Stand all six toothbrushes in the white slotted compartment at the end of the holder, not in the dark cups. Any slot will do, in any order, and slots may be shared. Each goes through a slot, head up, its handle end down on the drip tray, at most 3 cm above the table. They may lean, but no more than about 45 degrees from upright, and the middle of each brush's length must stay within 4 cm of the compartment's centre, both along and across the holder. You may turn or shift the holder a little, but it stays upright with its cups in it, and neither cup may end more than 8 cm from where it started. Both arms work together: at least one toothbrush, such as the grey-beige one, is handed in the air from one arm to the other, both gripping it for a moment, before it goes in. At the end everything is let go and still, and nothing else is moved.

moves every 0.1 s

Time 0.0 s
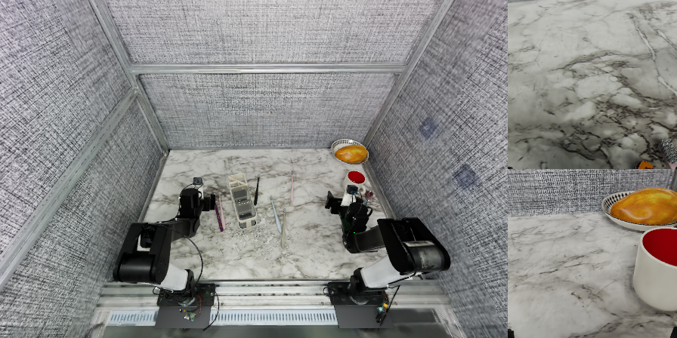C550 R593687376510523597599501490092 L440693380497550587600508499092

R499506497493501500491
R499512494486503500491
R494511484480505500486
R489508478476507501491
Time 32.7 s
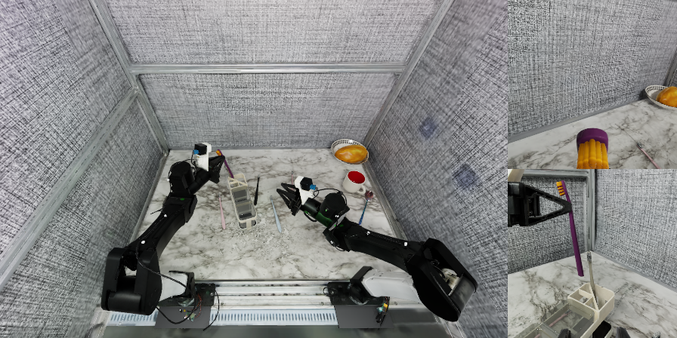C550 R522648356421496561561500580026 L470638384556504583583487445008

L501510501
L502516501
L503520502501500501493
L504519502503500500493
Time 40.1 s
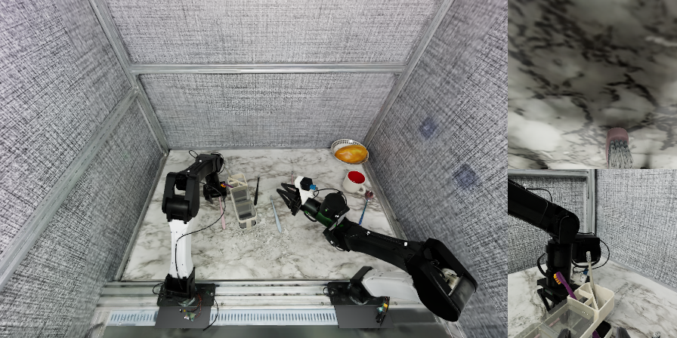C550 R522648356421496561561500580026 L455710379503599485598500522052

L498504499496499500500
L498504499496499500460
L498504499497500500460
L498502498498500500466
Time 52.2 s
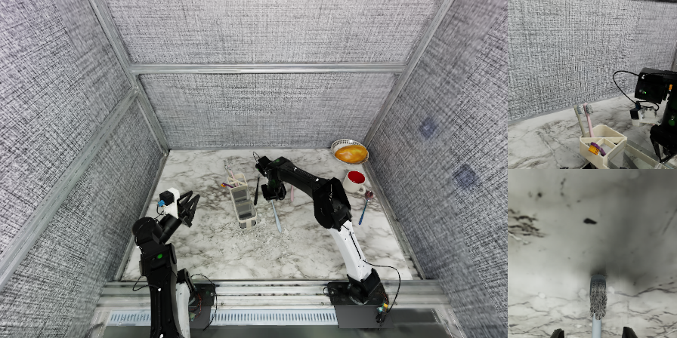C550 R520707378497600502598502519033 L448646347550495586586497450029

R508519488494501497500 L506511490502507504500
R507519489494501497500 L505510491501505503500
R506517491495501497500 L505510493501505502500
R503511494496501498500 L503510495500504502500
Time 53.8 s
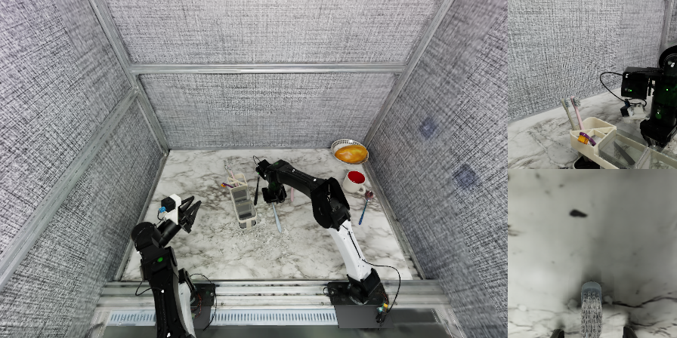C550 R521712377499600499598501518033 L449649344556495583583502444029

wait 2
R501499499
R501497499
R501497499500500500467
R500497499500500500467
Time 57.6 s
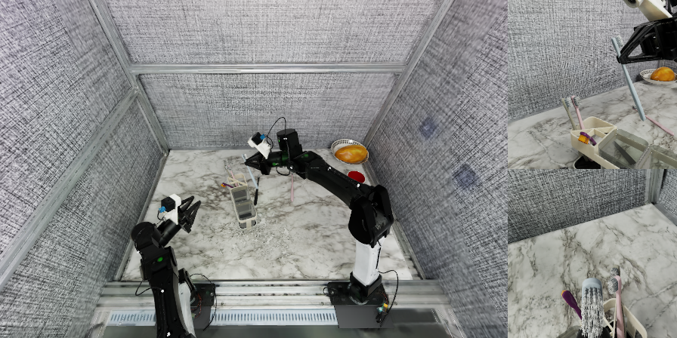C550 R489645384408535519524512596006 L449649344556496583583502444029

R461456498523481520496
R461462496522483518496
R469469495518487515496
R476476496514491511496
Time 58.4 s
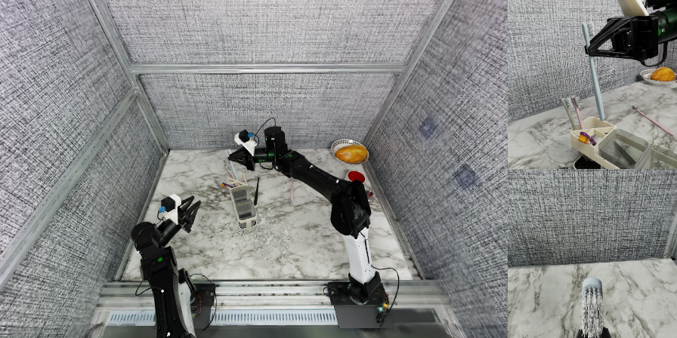C550 R474640385402519508508500600006 L449649344556496583583502444029

R487488500507500504496
R489489501506500504496
R491489501506500504496
R493489500506500504496
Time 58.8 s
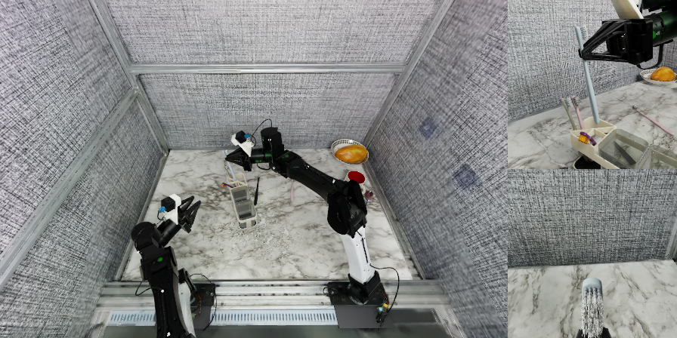C550 R472641385402519508508500600006 L449649344556496583583502444029

R494489499506500504496
R494488499506500504496
R495488498506499504496
R495487498506499504496
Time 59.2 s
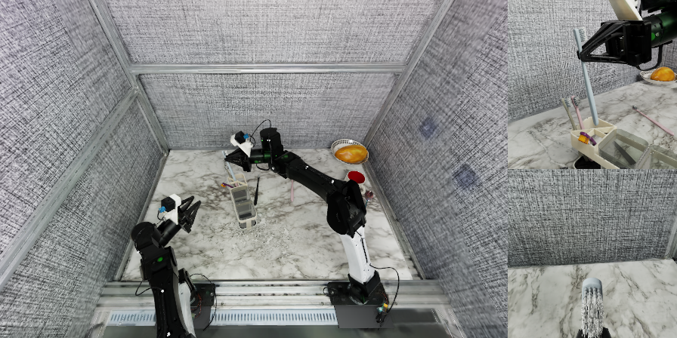C550 R471641385402519508508500600006 L449649344556496583583502444029

R496487499506499504496
R496486499506499504496
R496486499506499504496
R497487498505499504496
R498490499504500503496
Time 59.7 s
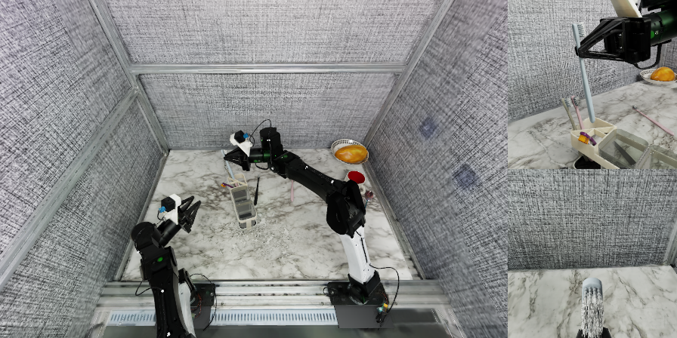C550 R471639385402517508508497600006 L449649344556496583583502444029

R499494499503500502496
R500497500
hold
hold
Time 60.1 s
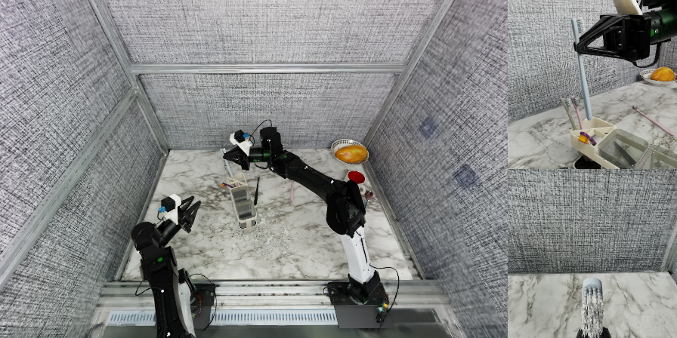C550 R470638385401515508507495600006 L449649344556496583583502444029

hold
hold
R502500499500500501496
R504500497502500502496
R505506498503500502496
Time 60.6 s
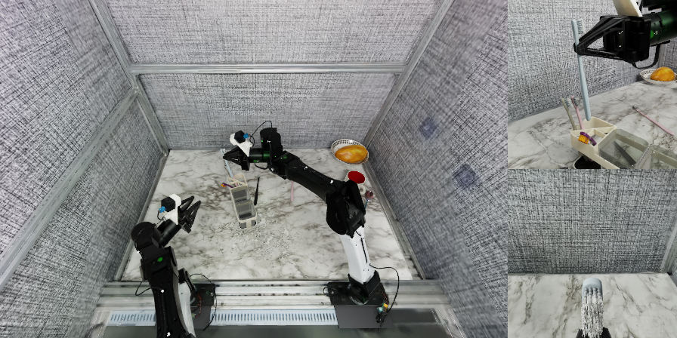C550 R470640385401514508507494600006 L449649344556496583583502444029

R507510497503500502496
R507515499503500503496
R506521501503500503496
R505524502502500502496
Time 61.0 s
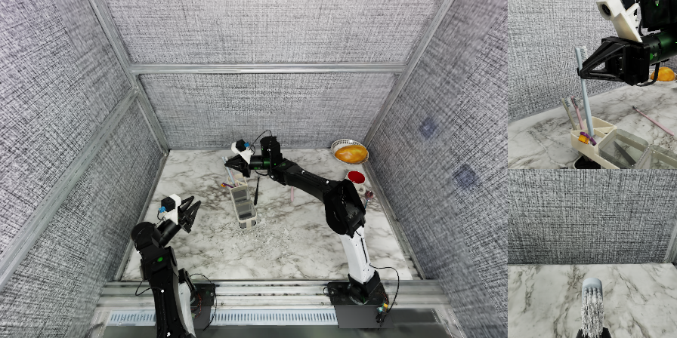C550 R471649384401515508507494600006 L449649344556496583583502444029

R505529503
R504538503
R504541504
R505548505498500499496
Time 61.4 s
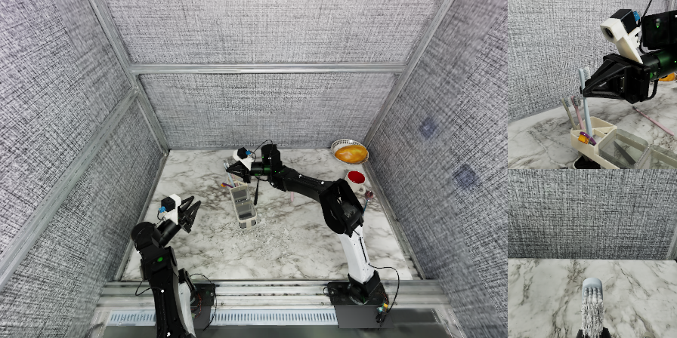C550 R471658384401513508507493600006 L449649344556496583583502444029

R506549505
R506535505
R507531505499501499496
R508529505498501499496
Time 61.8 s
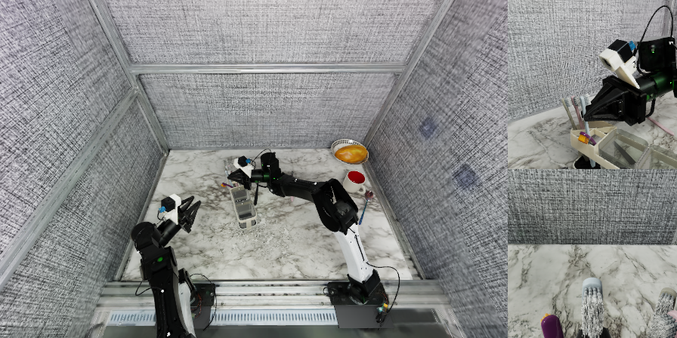C550 R471669384401514507507494600006 L449649344556496583583502444029

R508527504
R508528505496501498496
R507522504497501498514
R507515504497501498514
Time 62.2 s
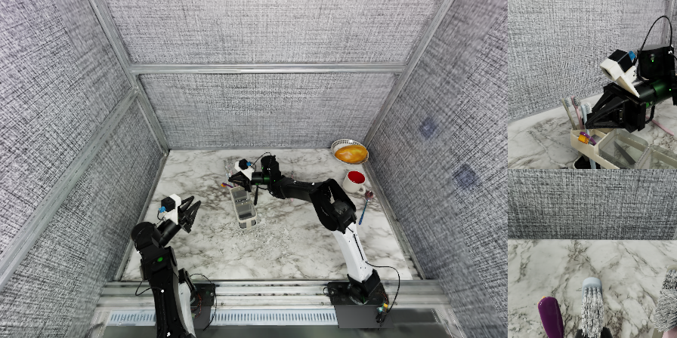C550 R472673384401514508507495600012 L449649344556496583583502444029

R507513504497501498511
R507514504497501498500
R507514504497501498500
R507514504497501498500
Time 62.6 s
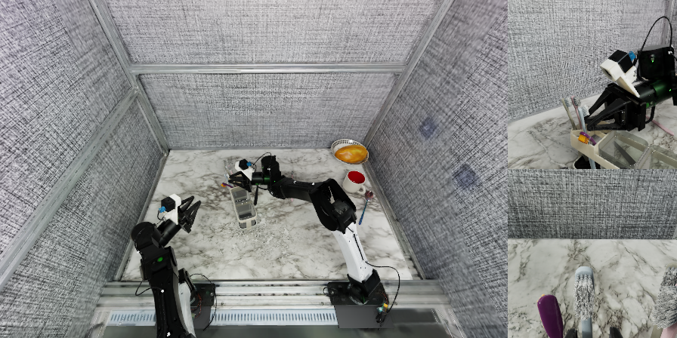C550 R472673384401515508507495600018 L449649344556496583583502444029

R511501502498500499500
R513487498
R522482496497501498500
R530476496495503497500
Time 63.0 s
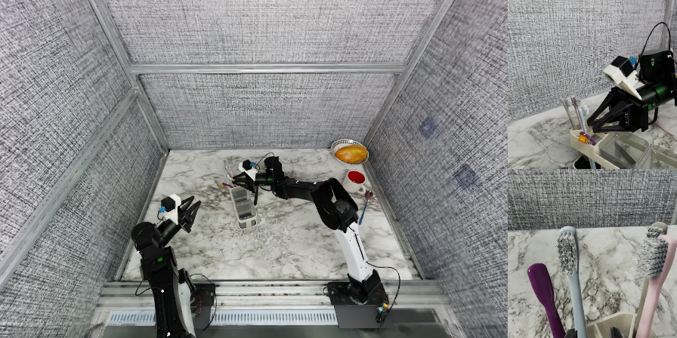C550 R477677385402519509510500600018 L449649344556496583583502444029

R538472498493509494500
R541471502491514492500
R542474501489517490516
R542479500487519489516
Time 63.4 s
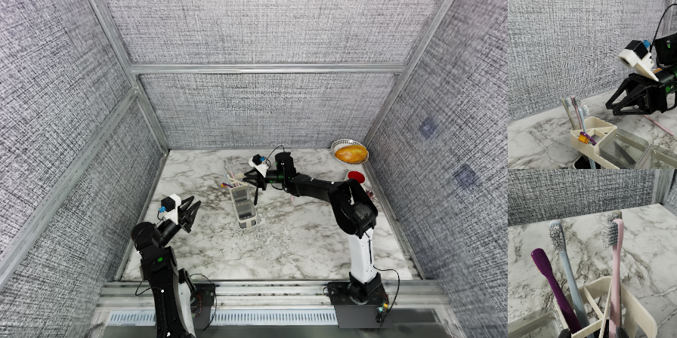C550 R489671386406527519522507597029 L449649344556496583583502444029

R543485500485521488509
R544489501483522487500
R544485505484523488500
R544480508485523489500
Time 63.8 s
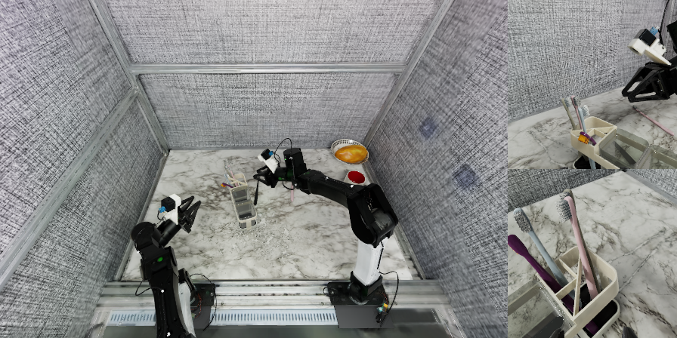C550 R500668387414540532541515590033 L449649344556496583583502444029

R545483509485523489500
R544484509486522489500
R544487508486522489500
R544490507486522489500
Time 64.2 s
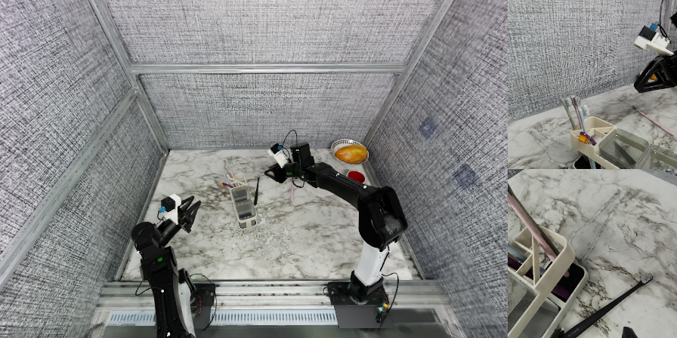C550 R513669392428556542561522576033 L449649344556496583583502444029

R541500507485520489500
R539508508485519490500
R529508506488515492500
R529512507487516491500
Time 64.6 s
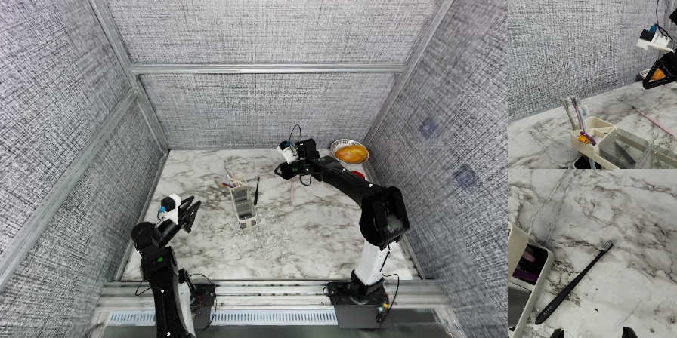C550 R525671395443568545576524560033 L449649344556496583583502444029

R530515508486517490500
R534516511485520489500
R536516512485522488500
R535519512484522487500
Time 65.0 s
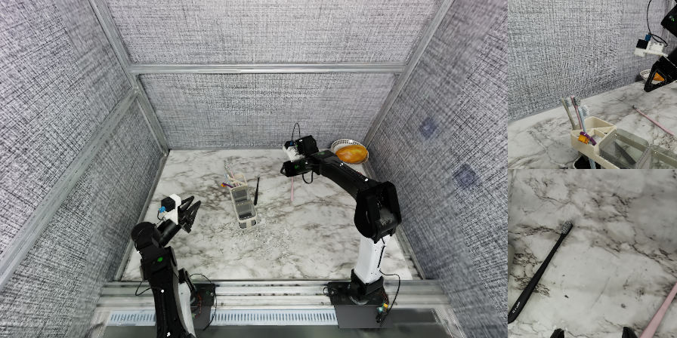C550 R534678400460581543588522541033 L449649344556496583583502444029

R534521510483522487500
R531524509483522487500
R530525507484522488500
R527527506484521488500
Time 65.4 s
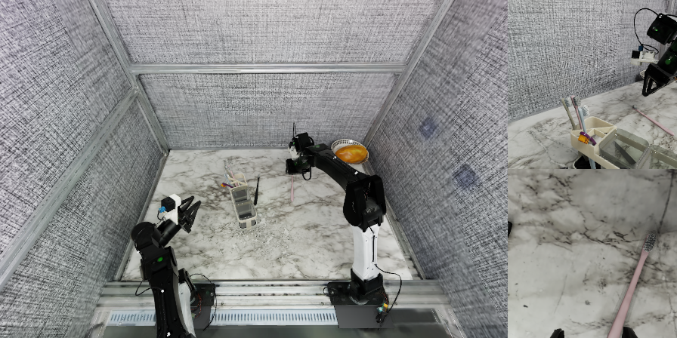C550 R542687406478590536597516520033 L449649344556496583583502444029

R525527506484521488500
R522528507484521488500
R520529505485520487500
R516528503486518488500
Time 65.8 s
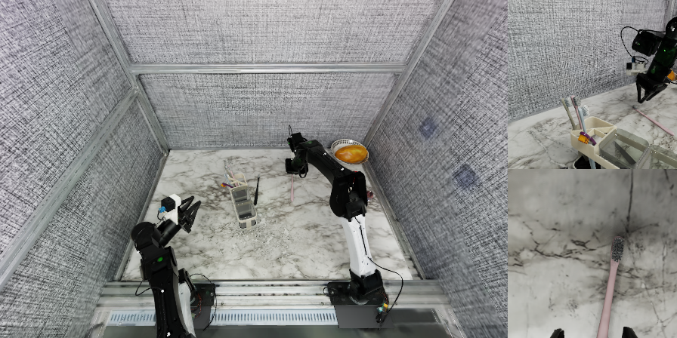C550 R546696411491596528600509502033 L449649344556496583583502444029

R513526502488516490500
R511525498491511492500
R510523494493507494500
R509519493495504496500
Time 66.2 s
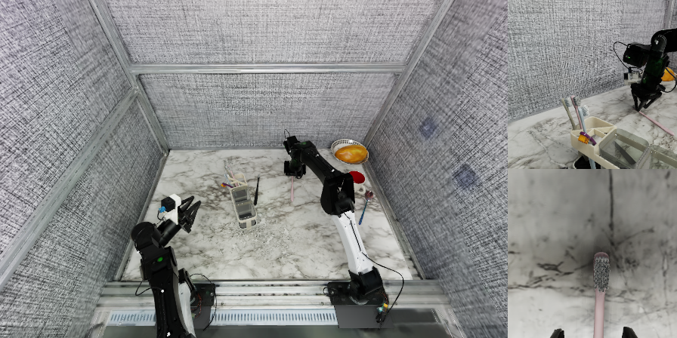C550 R548706414500598520600502490033 L449649344556496583583502444029

R508515495497503497500
R507516497497502498500
R506515498498502498500
R505513499
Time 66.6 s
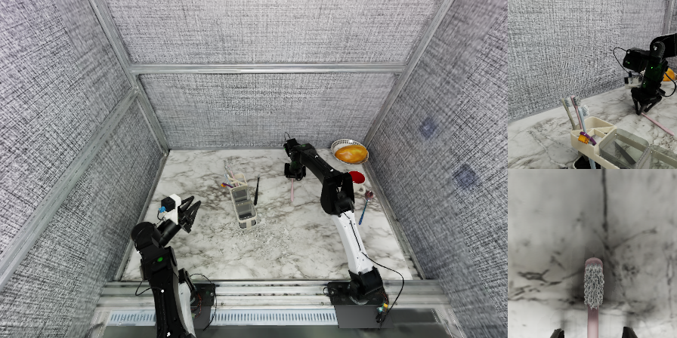C550 R549711413501598519599501489033 L449649344556496583583502444029

R504511498
R500504499500501499500
R497501501501500499500
R497501501
R497501501
R497501501
R498501501
R498501501
R497501501
R497501501
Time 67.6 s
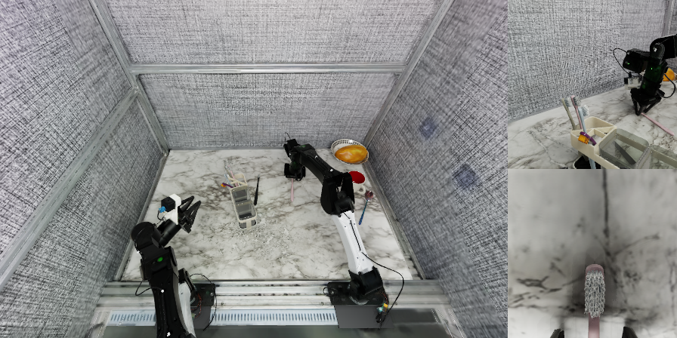C550 R548711414501598520599502489033 L449649344556496583583502444029

R498501499
R500501497
R502501497
R502501497
R501501497
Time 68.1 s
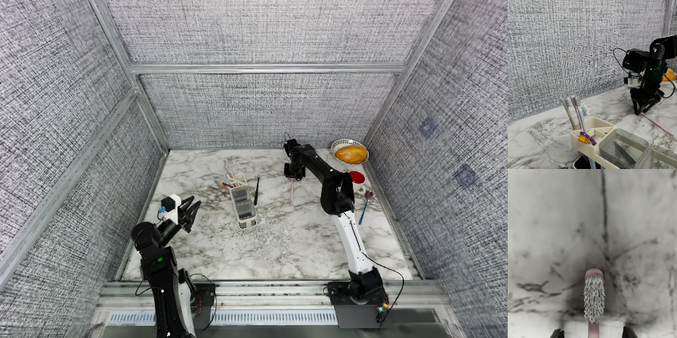C550 R549711415501598521599501489033 L449649344556496583583502444029

R501501497
R500501498
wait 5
R500500499
R501499500
R501499500499500500467
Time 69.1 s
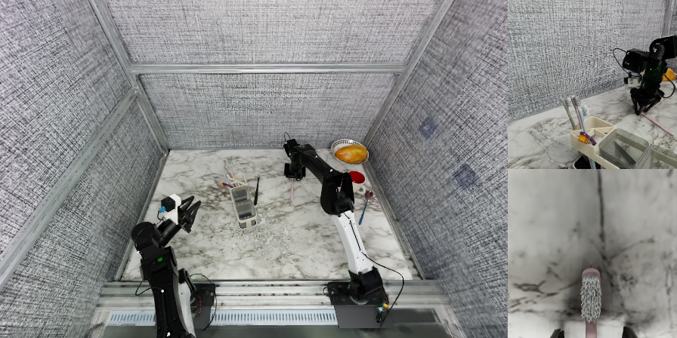C550 R549711415502598520599500488024 L449649344556496583583502444029

R501499500499500500467
R501499500500500500486
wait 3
R498487500502499501496
R494476500503498502496
R489469499506494506496
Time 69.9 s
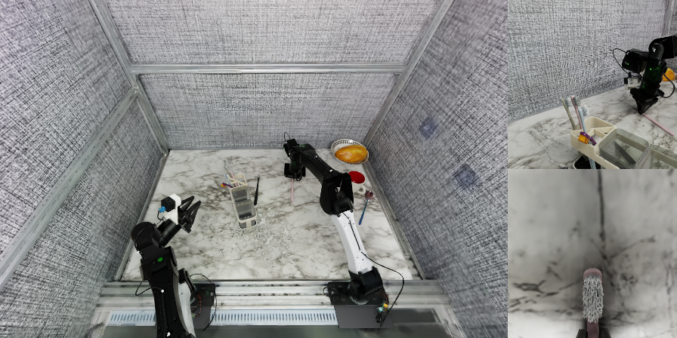C550 R549711414502598520599500488006 L449649344556496583583502444029

R483463498509490509496
R483451499514485513496
R483439504520482517496
R480431507524480520496
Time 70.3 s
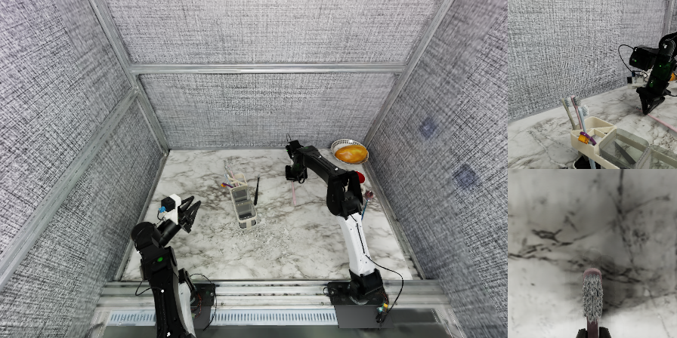C550 R547706408493597521600507499006 L449649344556496583583502444029

R478427508526478521496
R477429508527478521496
R478433507526478520496
R477436505525478520496
